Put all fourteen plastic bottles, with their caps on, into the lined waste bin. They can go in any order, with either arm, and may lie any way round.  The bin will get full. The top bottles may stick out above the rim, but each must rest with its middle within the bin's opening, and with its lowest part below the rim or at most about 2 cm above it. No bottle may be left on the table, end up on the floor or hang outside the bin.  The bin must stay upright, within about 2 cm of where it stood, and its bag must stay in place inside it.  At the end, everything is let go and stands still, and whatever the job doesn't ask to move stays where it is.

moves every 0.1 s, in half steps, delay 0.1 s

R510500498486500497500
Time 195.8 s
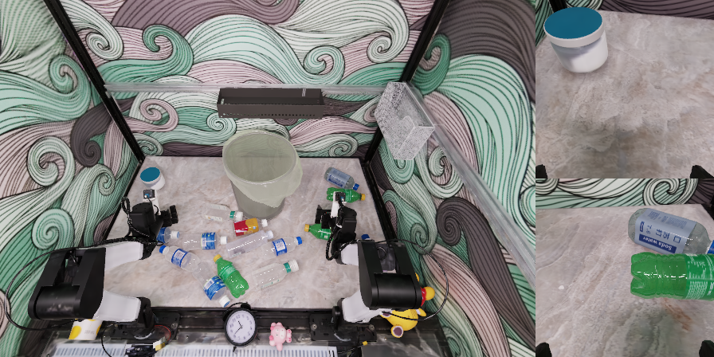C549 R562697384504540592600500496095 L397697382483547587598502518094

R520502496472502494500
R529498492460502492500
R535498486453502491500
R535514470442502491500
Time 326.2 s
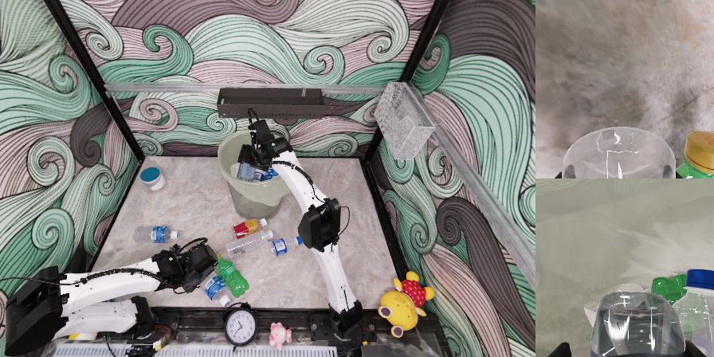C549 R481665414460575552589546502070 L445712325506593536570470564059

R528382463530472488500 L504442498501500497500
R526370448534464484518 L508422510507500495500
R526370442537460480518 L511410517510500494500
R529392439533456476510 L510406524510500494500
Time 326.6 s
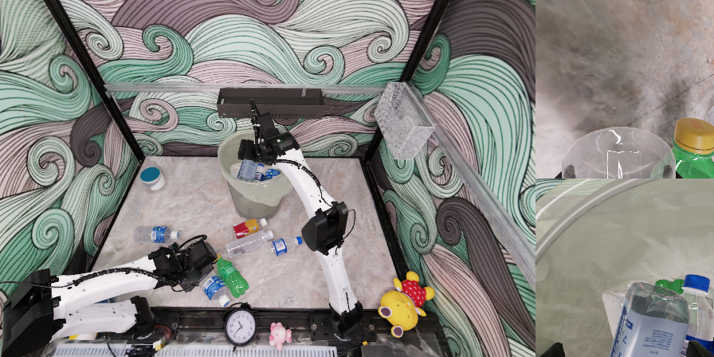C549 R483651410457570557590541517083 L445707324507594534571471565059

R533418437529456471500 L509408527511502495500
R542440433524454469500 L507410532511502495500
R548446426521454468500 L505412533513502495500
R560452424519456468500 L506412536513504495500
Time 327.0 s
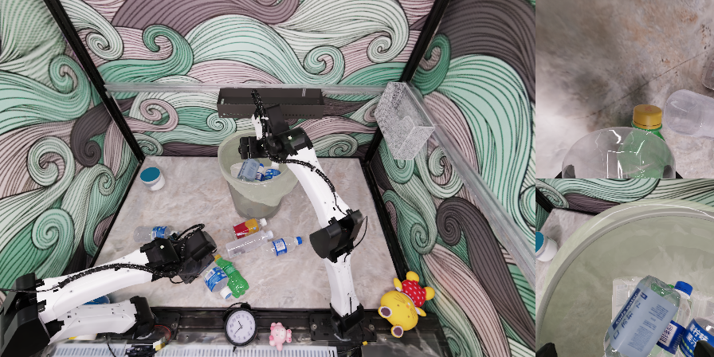C549 R487638402454567558588526540088 L448696328510593537570467563059

R569458424517458472500 L509412537513504495500
R572472423515458472500 L510412541515504494500
R572482423513458473500 L512414540515504494500
R562488429510462477500 L509424537513504495500
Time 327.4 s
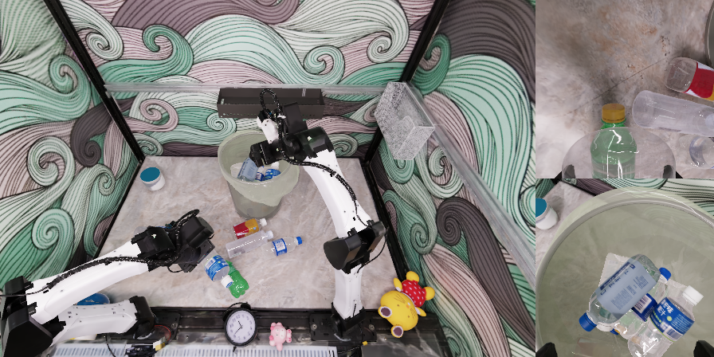C549 R497633392453569555581510557088 L450685333514590540570462561059

R559494428508462477500 L510424539513504495500
R560502426508460477500 L510422541514504492500
R559508428506462478500 L511424539514504492500
R557516427504460479500 L512422540514504492500
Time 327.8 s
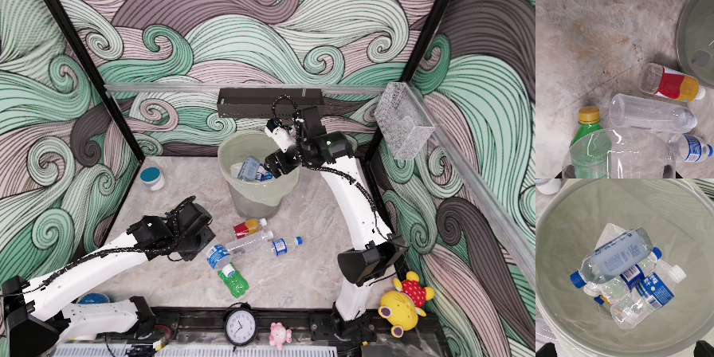C549 R508633381453573550570497571088 L452676339518588544569457558059

R553524429505456481500 L513420542517504493500
R550542428502454480500 L513418547516504491500
R547552429501452480500 L512418545516504491500
R537556433501450482500 L511420543516504491500
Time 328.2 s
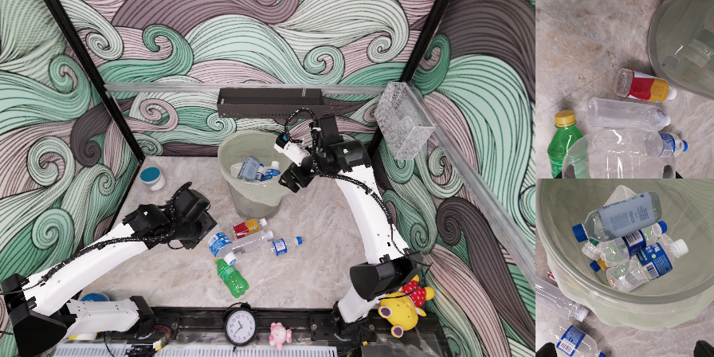C549 R516638374453577544558489581088 L454668345521586546569453556059

R533562437500448483500 L510424539517506493500
R528568441500448485500 L508430536517504493500
R525568444499448487500 L507432534517504493500
R519570447500448489500 L507436532515504494500
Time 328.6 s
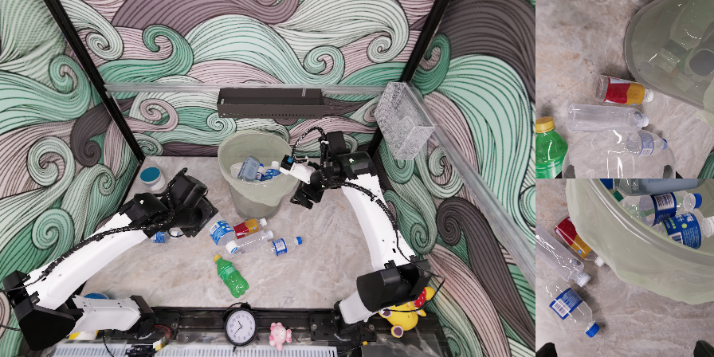C549 R523650366454582533538485591088 L456661350525583549568449552059

R514568451501446491500 L507438532514504492500
R512570454500446494500 L506440530514502492500
R509570459502446495500 L507442527515502494500
R510572461503448497500 L506444526515502494500
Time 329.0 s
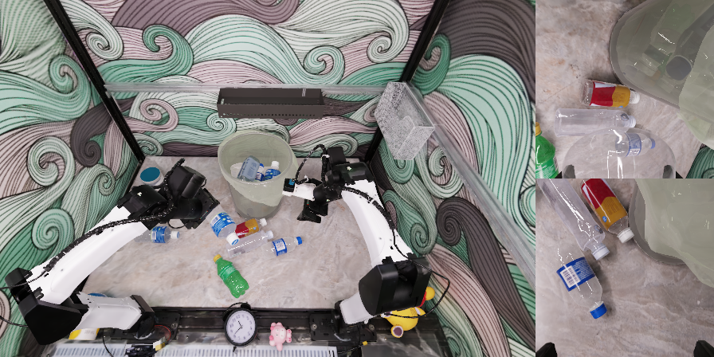C549 R526664360454587520515486598088 L457656354528581551568446550059

R508572462501448497500 L504446524515502494500
R504544472503462501500 L501454519513500495500
R503538475501464502500 L500454517513500495500
R502538478499468503500 L502454516513500495500
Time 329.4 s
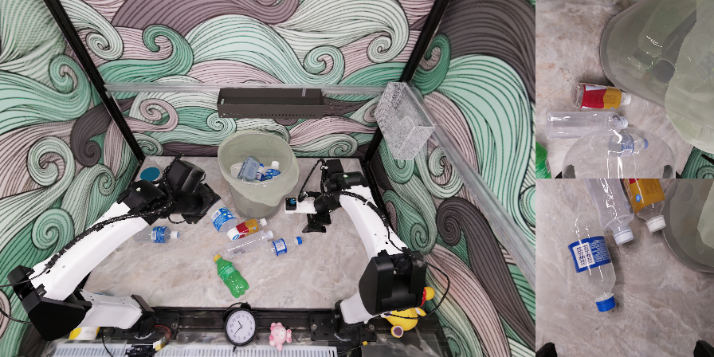C549 R528675356455589511493484598088 L458653357530580552568444548059

R504546472494470502500 L500454517513500495500
R504544472493474503500 L500456515513500495500
R503536475493476505500 L500458515511498495500
R502528478495480504500 L499460513511498495500
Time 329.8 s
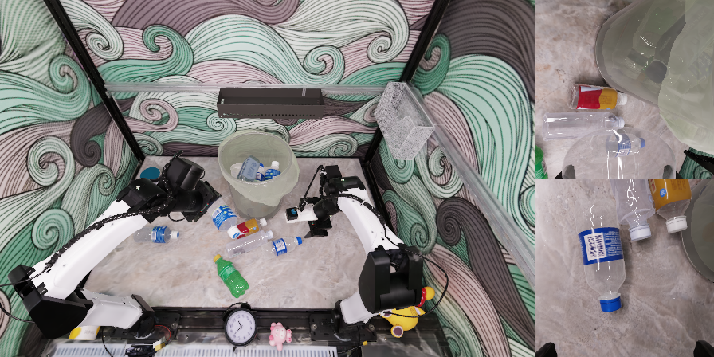C549 R529682353456590506478483596088 L459652358531580552568443547059

R502524480493484505500 L499460513511498495500
R501520480491486506500 L498462512511498495500
R502520480491488504500 L498460512513498495500
R502520478491490504500 L499460513513498495500
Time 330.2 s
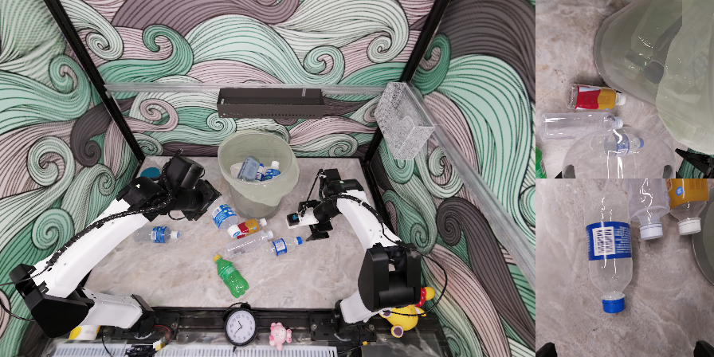C549 R530685353456590504471482594088 L459651358531580552568443547059

R501520476489490505500 L499460513513498495500
R502514478489492505500 L499460513513498495500
R501508482489496505500 L499460513513498495500
R501506482489498505500 L501460513513498495500
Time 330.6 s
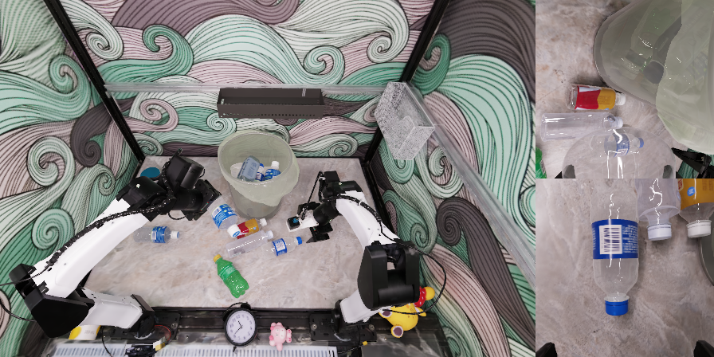C549 R530687352456590503467481593088 L459651358532579552567442546059

R501504480489498505500 L500464511511498495500
R501504480489500505500 L499476507508498499500
R501504480489500505500 L498488505506498500500
R501504480489500505500 L495494504
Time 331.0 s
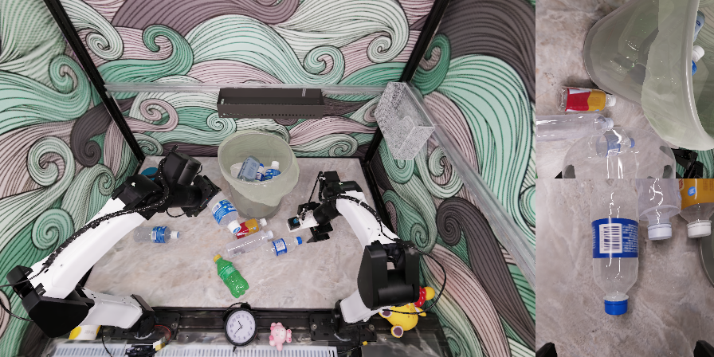C549 R530688352456590502467481593088 L460647359533576555566439544059

R498502484489500505500 L496498502
R497500486491500504500
R498498490
R498498496
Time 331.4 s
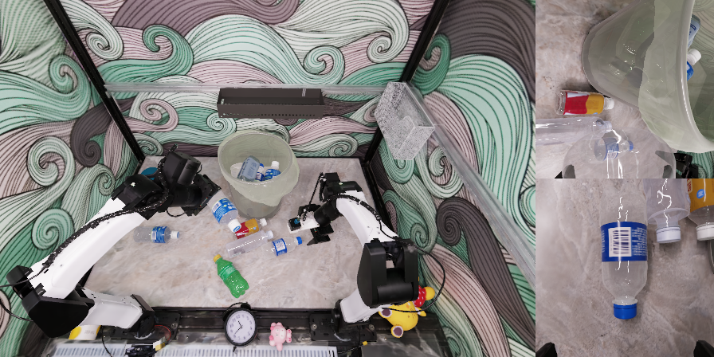C549 R530688350455589498467485593088 L459646360533576557566439544059

hold
hold
hold
L499504498
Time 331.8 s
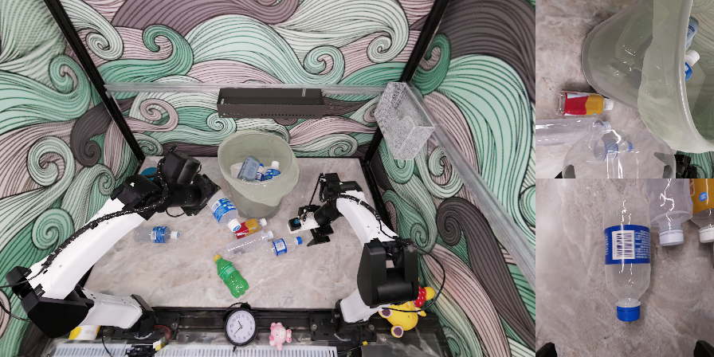C549 R530688349454589497467486593088 L459646360533575557566439543059

hold
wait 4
R497504503 L508478519503502497500
R493512503 L513454536508506493500
R491516504 L517440547511506489500
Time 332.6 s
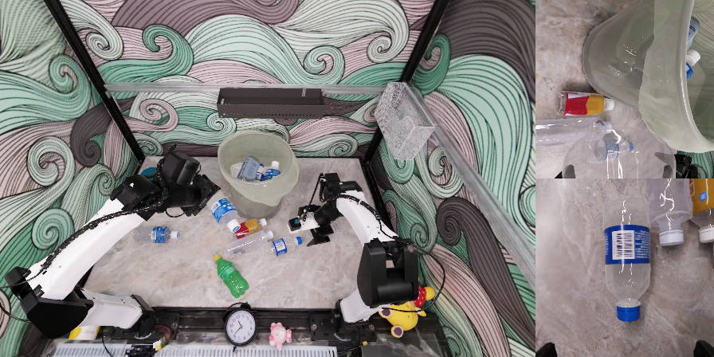C549 R530688350454589498467486593088 L459644362533574558565438543059

R490520502 L525436555512510487500
R490524502 L530440557512512487500
R487524501 L535436564512514487500
R487520501 L531450550510514487500
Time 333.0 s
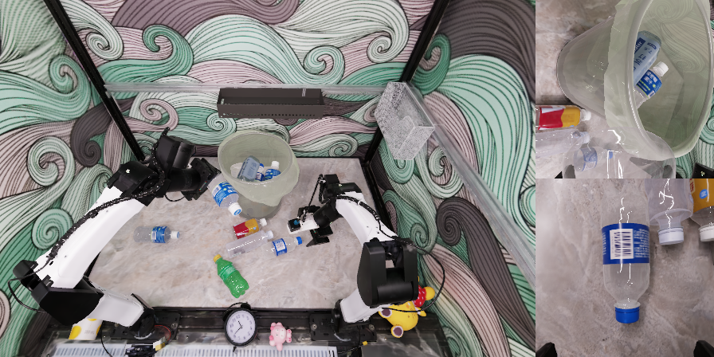C549 R530690350454589498468485593088 L461635371538568562563431537059

R486522502 L535454553510514487500
R484528502 L537460558511516489500
R481532501 L540454572514516488500
R481534501 L544460581516516487500
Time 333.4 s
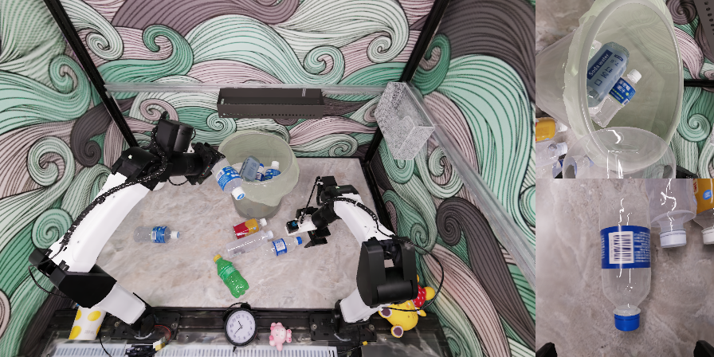C549 R528692350454589498467485593088 L464629379543563564561427531059

R482532503 L545466583517516489500
R483532505 L548466586519518488500
R481534506 L549474588522518491500
R481534506 L547482589523518493500
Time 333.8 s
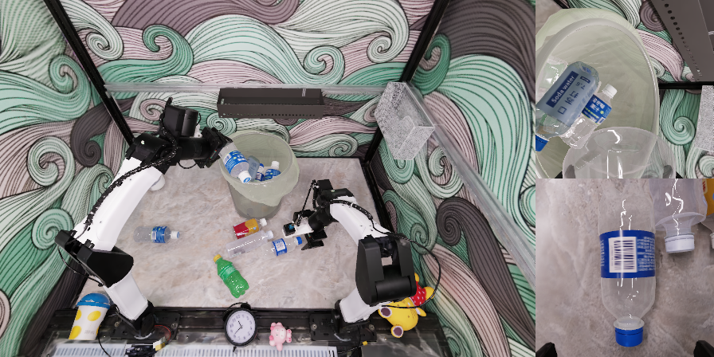C549 R526696349454589497467486593088 L469625392549557567559423522059

R480534504 L549488588524520495500
R482534503 L553496588524522496500
R480534504 L556504585528524499500
R483534505 L557512581527526502500
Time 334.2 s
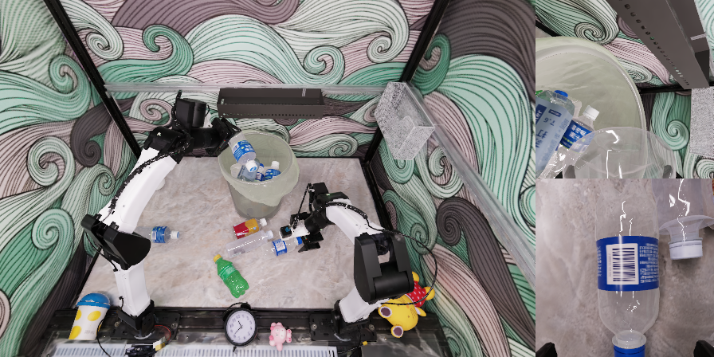C549 R524701349454589497467486593088 L475626405554550568560421511059

R481532506 L560524568527530508500
R483532505 L563530559527532513500
R483532505504502498500 L565546538524534516500
R484532504 L569554526520538518500
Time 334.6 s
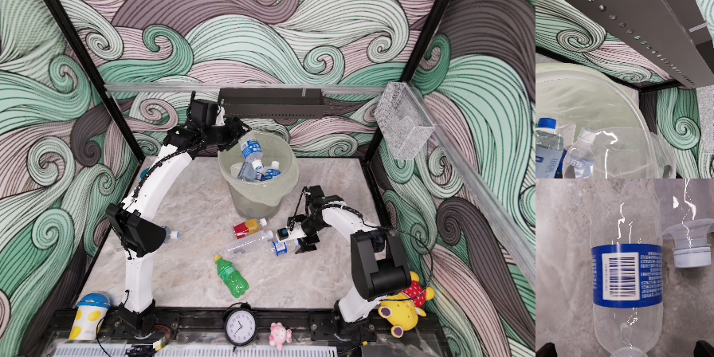C549 R521705349454589497467486593088 L483633416559547566566425495059

R484532504 L573562514516538517500
R485530506 L578564505511538517500
R487526505 L577560499509536516500
R491522504 L565546495507532512500
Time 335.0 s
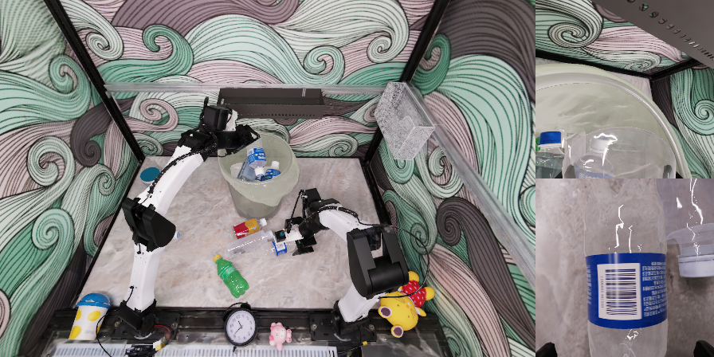C549 R519708350454589498468485594088 L491644419563550559571433481059

R491520504 L548542491504524509500
R492520501 L535542490499520507500
R492520501 L531542492495516504500
R494520500 L531548492493514505500
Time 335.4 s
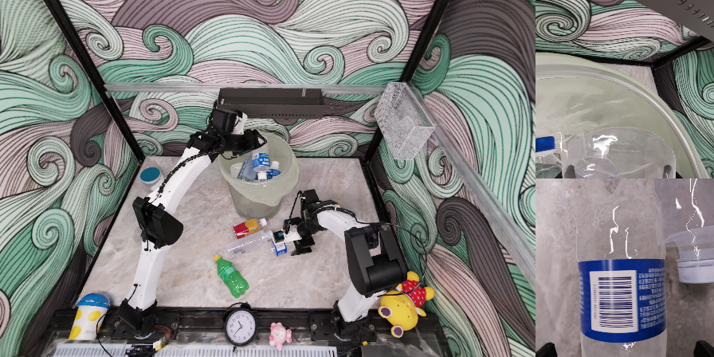C549 R519710350453588498468485594088 L494647419565551556573436474059

R496516500 L529542492494512502500
R497516499 L527536491494512500500
R497514499 L525534492494510500500
R497514499 L524532495494510500500
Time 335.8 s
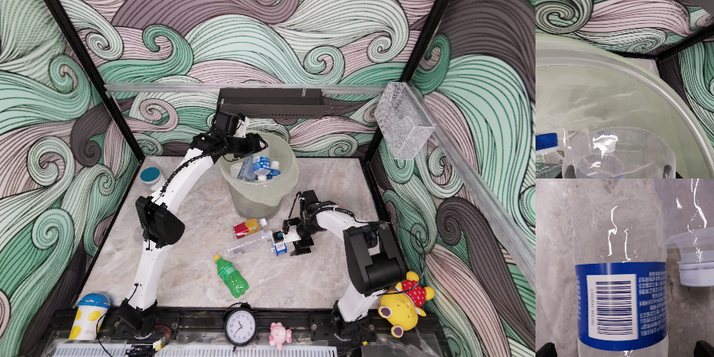C549 R518711350453588499468485594088 L495651418565554554574437474059

R495516498 L524536495492510501500
R495518498501500497494 L524538495494508500514
R495520498501500497494 L523536493494508500514
R497516497501500497488 L522528491495508498510
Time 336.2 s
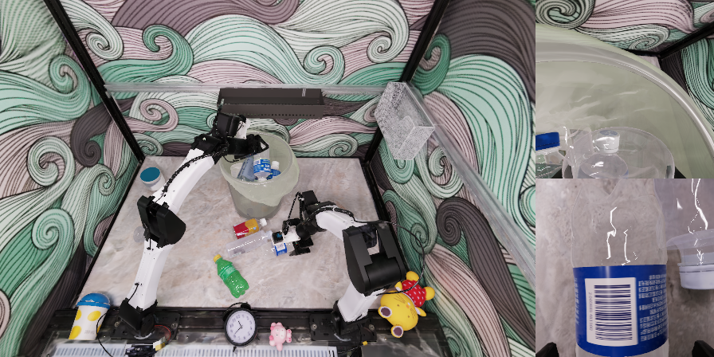C549 R518711350453588499468485594082 L495655418564556552575438475072

R497514499501500497488 L520510492498508496500
R497512499501500497488 L521500494500508496500
R497510499501500497488 L520494492500508496500
R497510497500500496488 L520492492502508495500
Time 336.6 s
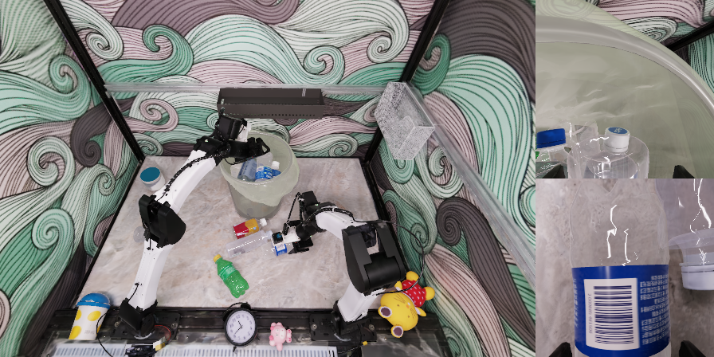C549 R518712350453588499468484593067 L495657418564558551575438476072

R497510499500500496488 L520494492502508495500
R500506500501502497488 L519494492500506496500
R503506501501502497488 L513498495
R504506500501502497488 L507500497
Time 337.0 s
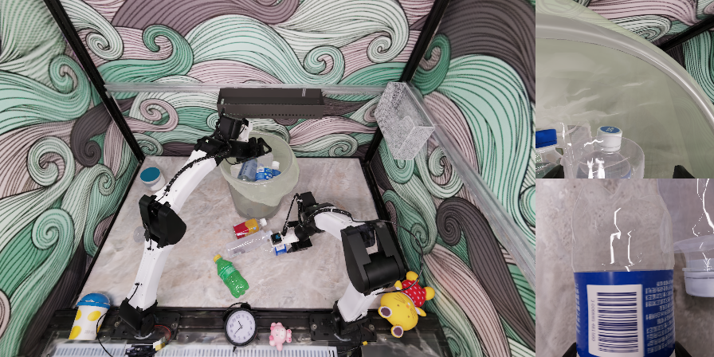C549 R517712350453588499468484593055 L497656417566556550573437474072

R504504500501500497494
R504504500501500497494 L499504503
R504504498501500497494 L500504504
R504504498501500497504 L499504503
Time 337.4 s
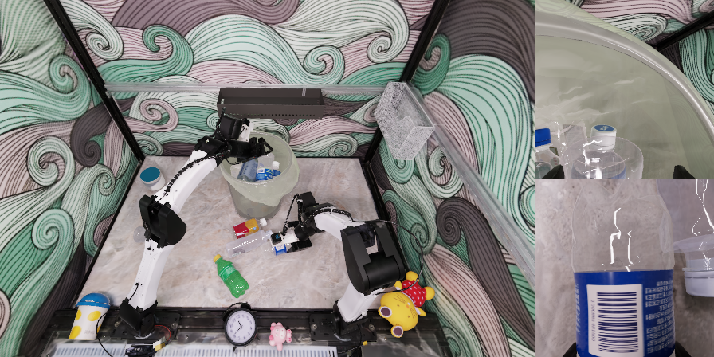C549 R517713350453588499469484594055 L498655417567555549572437473072

R504504498 L499508503
R504504498 L498514501
R504504498 L498514501
R504504498 L498514501
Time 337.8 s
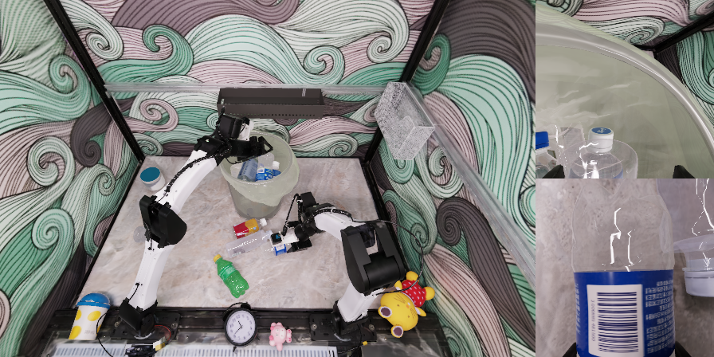C549 R517713350453588499469484594055 L498655417567555550572437472072

R504504498 L498510501
R504504498 L497508499
R504504498 L497506499
R504504498 L498504501
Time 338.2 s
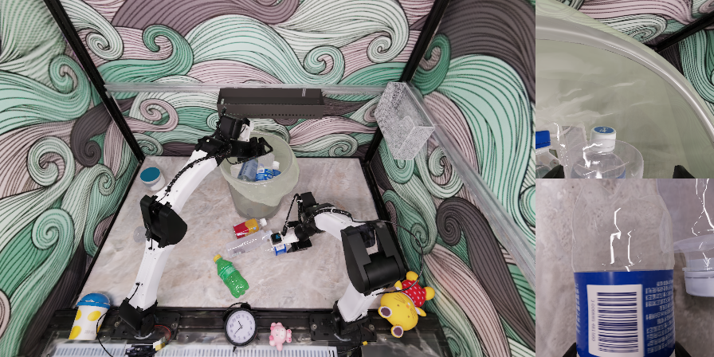C549 R517713350453588499469484594055 L498656417567556549572437473072

R504504498
R504504498
R506490500 L487474499504498498500
R509476501 L475446497506494498500
R509476501 L474444495506494500500
R509464501499502498500 L474416483510488498521
R509454501 L472400473514482497521
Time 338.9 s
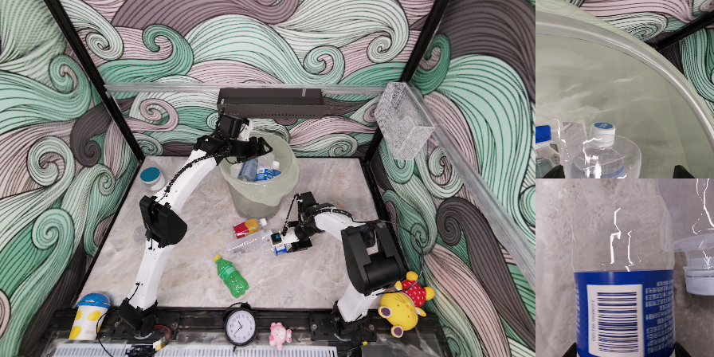C549 R517712350454589499469485594055 L498654416567556549573437474077

R507442501499504503500 L469386461514476497511
R502444504 L471384462515480494500
R498438505500504506500 L469370461519478492500
R497434503497506510500 L457382459515474494500
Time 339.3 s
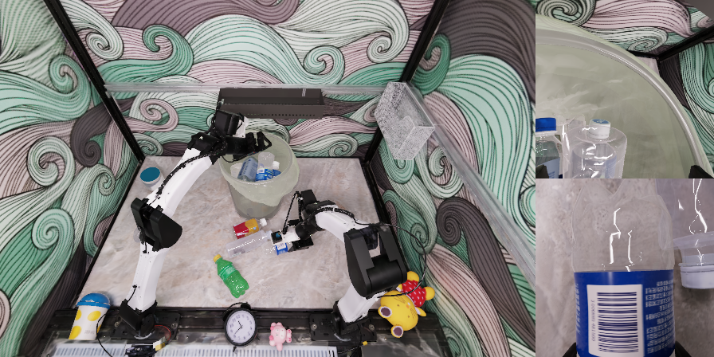C549 R518709349456590498469486594055 L495645413562555556575437478093

R497426503497508510500 L447390459511468495500
R496434502498508512500 L453408465507472497500
R491426499495512515500 L441414461505470496500
R485418495492514516500 L429418458503466497500
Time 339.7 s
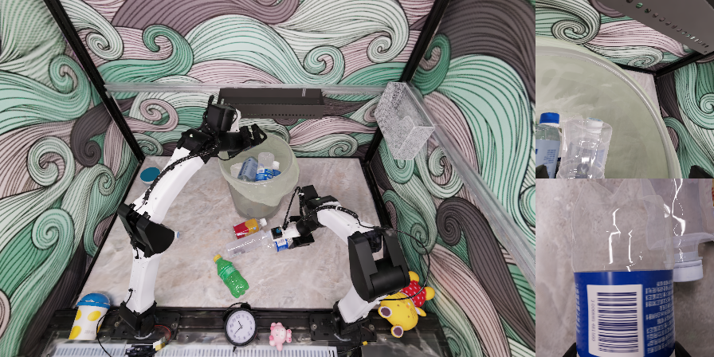C549 R518704350455589499471487595055 L490635409555553564577437486093

R481406497492518518500 L415416450501462497500
R477396496491520521500 L404422444499460498500
R475392491490522523500 L399438442496460500500
R475400491488520522500 L405460446493462503500
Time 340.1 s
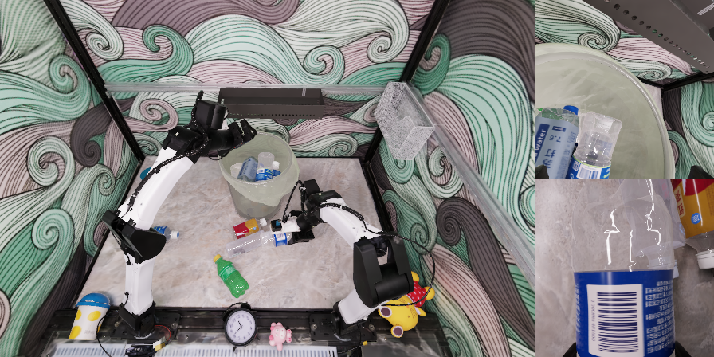C549 R516693351451587501481489598055 L479627403543555571578437501093

R474400489486520523500 L402480451489460505500
R471400488486520523500 L401498454484460504500
R469396487486522523500 L398514451480458504500
R468392485488522524500 L394514453480456504500
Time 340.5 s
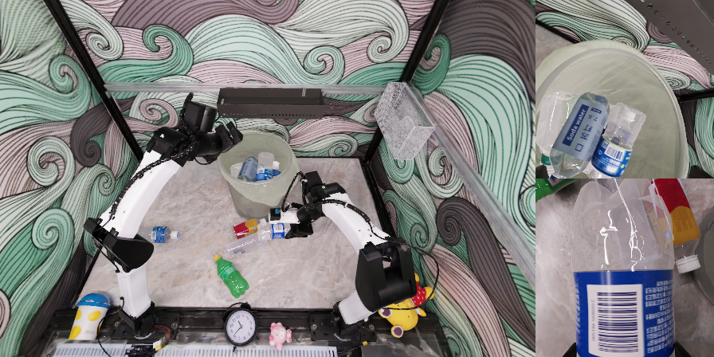C549 R514683351447585502493494600055 L468629396530564571578441520093

R465392482488522524500 L394516453482456503500
R465394482486520525500 L397520454482456503500
R465394482486520525500 L399528453480456504500
R465396484486520525500 L401530454482456503500
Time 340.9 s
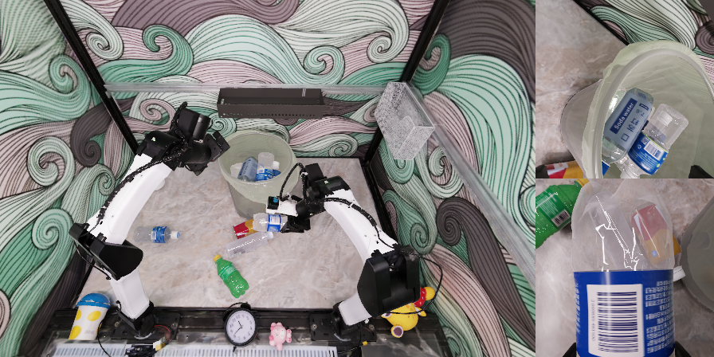C549 R510674351442582504503498600055 L458635391517572567575446539093

R467398483486520525500 L406534454482458503500
R467398483486520525500 L407536452482458503500
R470398484488520524500 L412534454483458505500
R468398485488520524500 L412536454483458505500
